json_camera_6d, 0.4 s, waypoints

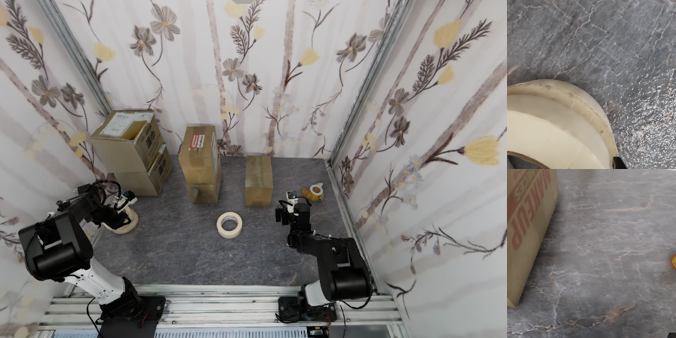R 159 172 932, -10 -34 94, 99 -13 6, 95. L -553 223 885, 14 41 90, 87 39 -31, 24. Camera 883, 3 -67 -75
{"right": {"position": [0.159, 0.172, 0.932], "rotation": [-0.099, -0.933, -0.345, 0.990, -0.128, 0.063], "gripper": 0.095}, "left": {"position": [-0.553, 0.223, 0.885], "rotation": [0.482, -0.822, 0.305, 0.865, 0.392, -0.312], "gripper": 0.024}}

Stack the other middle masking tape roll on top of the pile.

{"right": {"position": [0.159, 0.172, 0.931], "rotation": [-0.099, -0.933, -0.345, 0.990, -0.128, 0.063], "gripper": 0.095}, "left": {"position": [-0.553, 0.223, 0.885], "rotation": [0.482, -0.822, 0.305, 0.865, 0.392, -0.312], "gripper": 0.055}}
